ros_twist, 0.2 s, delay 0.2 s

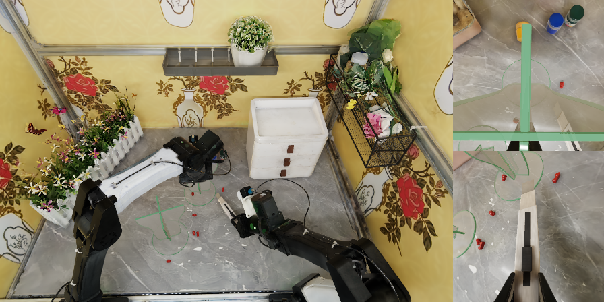R 253 -121 64, 46 54 -70, 42 -83 -37, 25. L 374 12 158, 41 4 -91, 10 -100 0, 5. Camera -138 -71 894, 64 -2 -76, -2 -100 1

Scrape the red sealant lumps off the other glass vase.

right_twist: {linear: {x: 0.000, y: 0.000, z: 0.000}, angular: {x: 0.00, y: 0.00, z: 0.00}}
right_gripper: {position: 0.000}
left_twist: {linear: {x: -0.001, y: -0.002, z: 0.000}, angular: {x: 0.00, y: 0.01, z: 0.02}}
left_gripper: {position: 0.044}
